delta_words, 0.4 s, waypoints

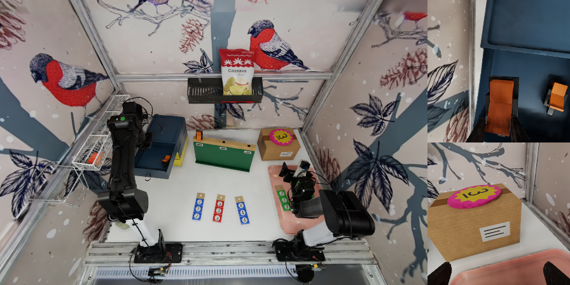R 409 772 482, 19 15 97, 97 9 -21, 96. L -328 602 493, -22 91 36, 97 23 3, 24. Camera 899, -1 77 64, 100 1 0

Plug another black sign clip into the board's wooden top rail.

R right 0 L right 124 up 22 away 16 tipaway 26 cw 1 tipright 6 close 11
